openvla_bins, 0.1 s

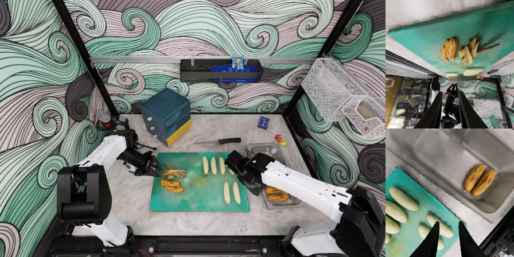R 255 236 711, 33 41 85, 64 57 -52, 35. L -147 188 720, 67 57 47, 18 -74 64, 28. Camera 799, 0 -65 -76

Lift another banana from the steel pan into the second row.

140 127 129 128 137 139 93 128 128 128 127 128 128 80
